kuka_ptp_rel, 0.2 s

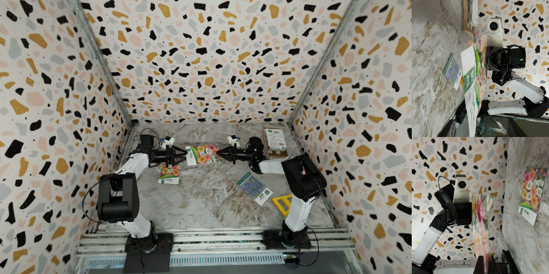R joints 20 109 52 47 -61 80, 364 -13 184, 15 99 -8, 1 -8 -100, 5. L joints 3 93 58 -24 76 -32, 335 158 207, 17 -96 -21, 4 -21 98, 46. Camera -132 77 902, 64 -3 -76, -3 -100 2

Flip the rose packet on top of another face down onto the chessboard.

R: PTP_REL {A1 -4.67, A2 -3.43, A3 -3.27, A4 -0.87, A5 0.85, A6 -16.61}
R: GRIP(0.0)
L: PTP_REL {A1 1.02, A2 -2.48, A3 -0.79, A4 -4.64, A5 -3.76, A6 8.74}
L: GRIP(48.5)
